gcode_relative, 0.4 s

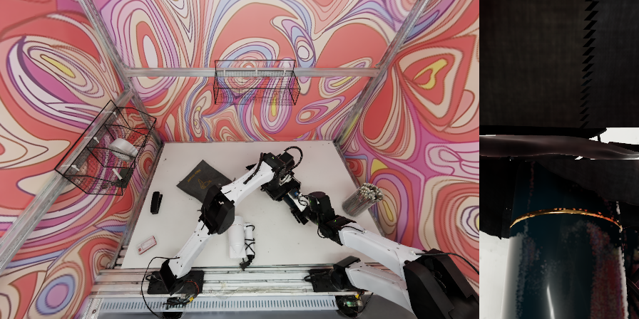R 284 -204 48, 67 21 -71, 55 -78 29, 64. L 324 -86 85, 5 -13 -99, -83 -55 3, 50. Camera -60 62 799, 64 0 -77, -1 -100 -1

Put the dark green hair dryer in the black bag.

T1 G91 G1 X0.0 Y0.0 Z0.0 A0.0 B0.0 C0.0 S50.1
T2 G91 G1 X-1.5 Y-2.1 Z0.4 A0.0 B0.0 C0.0 S7.3
